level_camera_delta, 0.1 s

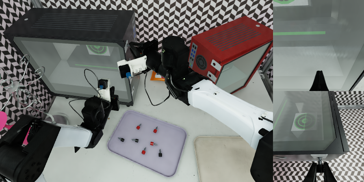R -40 365 488, -67 0 74, 0 -100 1, 13. L -147 574 475, 21 12 97, 98 0 -21, 0. Camera 725, -6 78 62, 100 8 0

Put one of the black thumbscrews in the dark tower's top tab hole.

R494500500500500500493
